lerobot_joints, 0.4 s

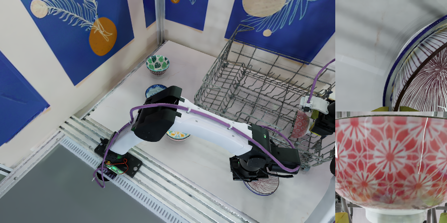R joints 1 135 136 -87 -7 -93, 466 -276 125, 5 14 -99, 99 8 7, 55. L joints -70 124 103 -57 -4 -98, 170 -133 73, 13 -18 -98, 47 -85 22, 4. Camera -119 -10 707, 48 31 -82, 54 -84 -1
{"right_j1.pos": 1.4, "right_j2.pos": 135.0, "right_j3.pos": 135.7, "right_j4.pos": -87.2, "right_j5.pos": -7.5, "right_j6.pos": -92.8, "right_grip.pos": 59, "left_j1.pos": -70.2, "left_j2.pos": 123.5, "left_j3.pos": 103.5, "left_j4.pos": -57.3, "left_j5.pos": -3.8, "left_j6.pos": -97.8, "left_grip.pos": 4}

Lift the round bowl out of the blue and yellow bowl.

{"right_j1.pos": 0.9, "right_j2.pos": 130.6, "right_j3.pos": 138.2, "right_j4.pos": -88.4, "right_j5.pos": -10.5, "right_j6.pos": -92.5, "right_grip.pos": 58, "left_j1.pos": -70.2, "left_j2.pos": 123.5, "left_j3.pos": 103.5, "left_j4.pos": -57.3, "left_j5.pos": -3.8, "left_j6.pos": -97.8, "left_grip.pos": 0}
